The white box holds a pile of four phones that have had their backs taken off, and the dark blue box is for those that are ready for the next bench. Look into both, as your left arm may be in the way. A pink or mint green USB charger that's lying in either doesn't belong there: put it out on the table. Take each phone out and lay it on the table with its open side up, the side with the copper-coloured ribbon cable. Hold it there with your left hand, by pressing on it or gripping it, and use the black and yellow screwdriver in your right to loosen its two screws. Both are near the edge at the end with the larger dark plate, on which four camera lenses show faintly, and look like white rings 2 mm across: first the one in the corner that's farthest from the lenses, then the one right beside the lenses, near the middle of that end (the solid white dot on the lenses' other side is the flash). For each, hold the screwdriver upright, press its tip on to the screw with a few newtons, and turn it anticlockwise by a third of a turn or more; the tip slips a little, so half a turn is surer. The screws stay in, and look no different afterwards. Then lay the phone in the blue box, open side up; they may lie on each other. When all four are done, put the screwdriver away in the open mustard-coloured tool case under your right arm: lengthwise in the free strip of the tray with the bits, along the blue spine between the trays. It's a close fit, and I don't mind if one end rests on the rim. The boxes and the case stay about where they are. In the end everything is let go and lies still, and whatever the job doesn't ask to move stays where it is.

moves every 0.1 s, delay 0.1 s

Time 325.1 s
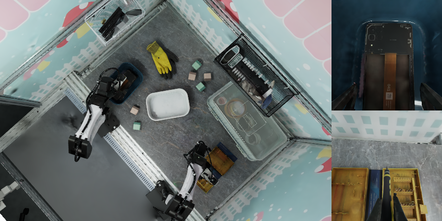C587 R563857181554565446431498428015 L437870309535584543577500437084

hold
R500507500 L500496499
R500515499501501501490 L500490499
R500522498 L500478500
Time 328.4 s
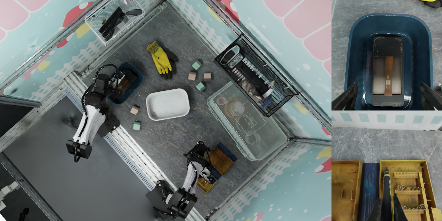C587 R563869181552567447430499429016 L437854309534584542577500437084

R496515504504499505500
R496512504504499505500
R496512504504499505508
R496513503504500505500
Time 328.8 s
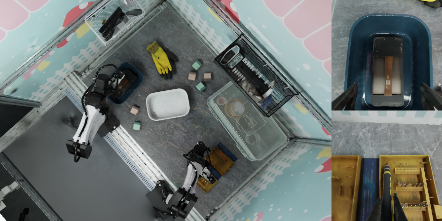C587 R562872182551570450430499428016 L437854309534584541577500437084

R497511503503500504500
R497512503503500505500
R497512502503499505500
R497511502503499504500
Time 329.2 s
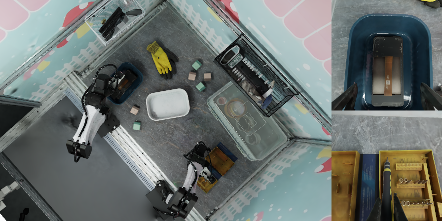C587 R562874182548573451430499429016 L437854309534584541577500436084

R497508501502499503500
R498505501501499503500
R498504501
R498504501
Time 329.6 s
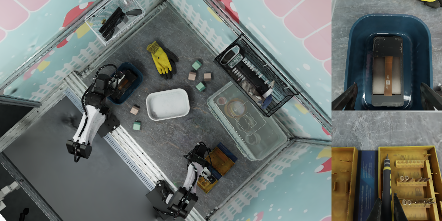C587 R561876182547574452430499429016 L437854309534584541577500436084

R498503501
R499503501
R499502500
hold
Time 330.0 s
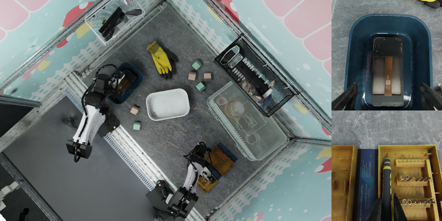C587 R561876183546575453430498428016 L437854309534584541577500436084

hold
hold
hold
R500500500500500499514
